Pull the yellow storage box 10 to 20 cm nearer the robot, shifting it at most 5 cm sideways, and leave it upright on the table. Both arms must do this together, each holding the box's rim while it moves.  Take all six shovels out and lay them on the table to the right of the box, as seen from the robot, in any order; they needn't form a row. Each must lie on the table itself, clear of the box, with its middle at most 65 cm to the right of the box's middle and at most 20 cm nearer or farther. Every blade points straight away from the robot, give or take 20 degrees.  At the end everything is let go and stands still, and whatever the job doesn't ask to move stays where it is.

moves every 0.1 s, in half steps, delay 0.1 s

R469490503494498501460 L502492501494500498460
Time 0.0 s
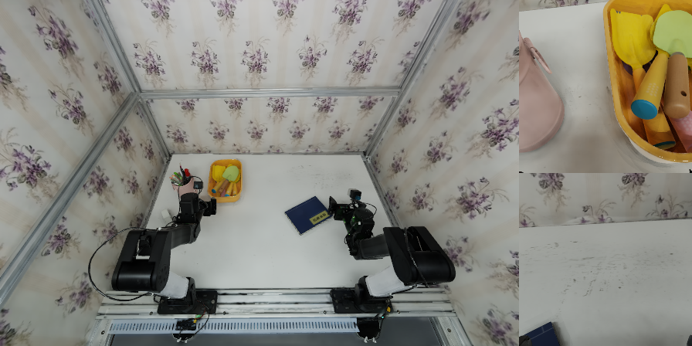C550 R585693376503524597600504496090 L434699380498549587600509497090

R439482507489498502460 L501484503489498495460
R398464515482496505464 L502466508484496492461
R379452522477500506484 L503444514485496490481
R370462521467504506491 L504436512479494488490
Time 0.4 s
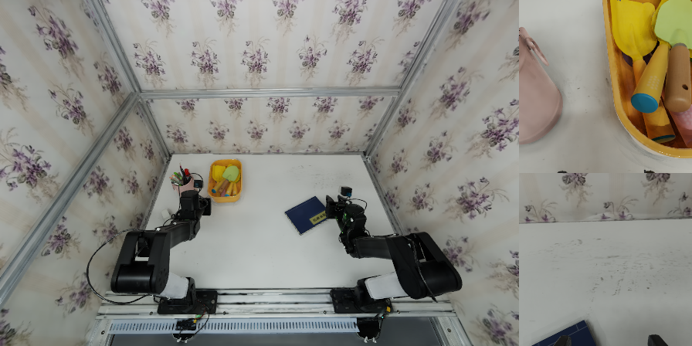C550 R568687378494528596600506504036 L434696381498555583600507498032

R370480514458508505500 L504446505471494485500
R375496507453510502500 L504454498463494483500
R375506507451510501500 L504460493459494482500
R374514504451510498500 L502468489455492481500
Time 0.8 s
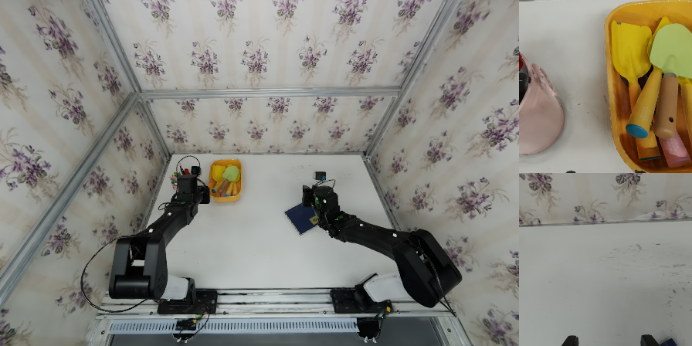C550 R541679382488542590599512508035 L435685385500564577600501500032

R371512505452508499500 L503478488453492480500
R368510503454508500500 L503492485450492481500
R367508504457506500500 L503496481450492481500
R366512501457504500500 L503496481455492481500
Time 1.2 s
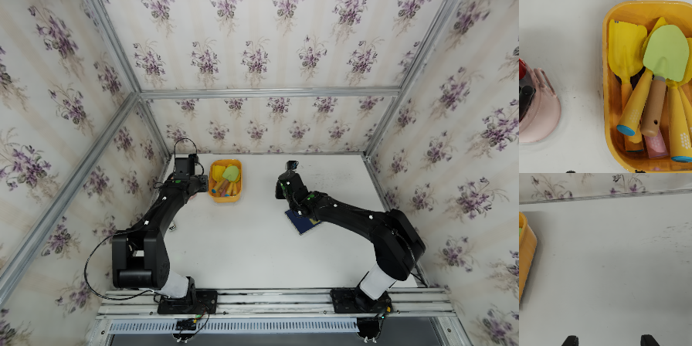C550 R515677386485559579598516507035 L435678387503577564600493504032

R365514500456502497500 L503496481460492485500
R378520495458502498500 L503498481464494485500
R389524490459500496500 L502498482469494489500
R423530482465500495500 L501498484473494489500
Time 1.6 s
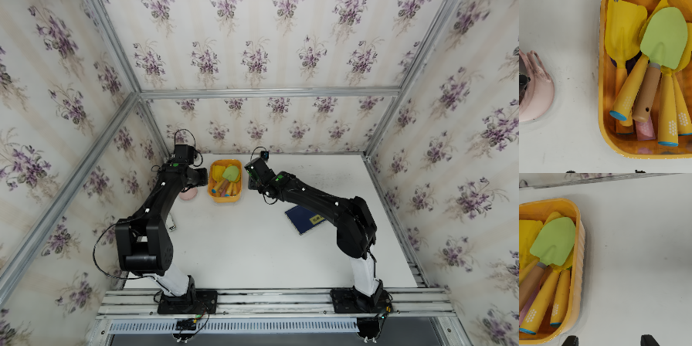C550 R490675390481570569598521506035 L436677387506586551599488508031

R445530482468500493500 L502498487480496491500
R480530477477502492500 L501498488486496493500
R497524479484502492500 L500500490489498495500
R508522477487502491500 L498498492493498496500
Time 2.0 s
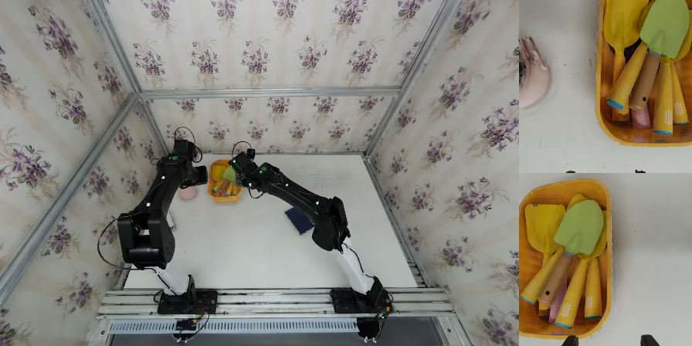C550 R482678390481576562598521504035 L436677385508589545599486510031

R506514485492500494500 L498496496495498497500
R501508488495500497500 L498496499
R498506492 L499496502
R497504493
